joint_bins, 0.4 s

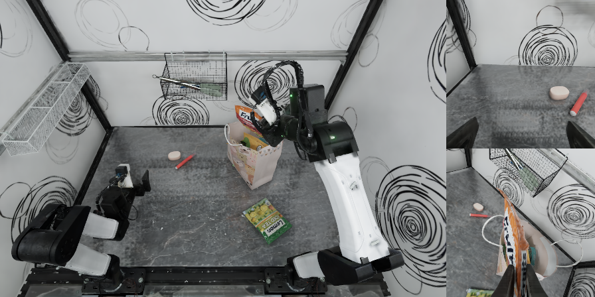R joints 15 80 111 -63 -10 -30, 336 -179 438, 75 39 -53, 61 -72 33, 11. L joints -6 87 9 70 -7 0, 357 292 134, 99 2 -14, 2 -100 0, 93. Camera -128 -61 879, 64 0 -77, -1 -100 0

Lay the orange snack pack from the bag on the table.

177 89 91 128 183 124 25 128 128 128 128 128 128 255
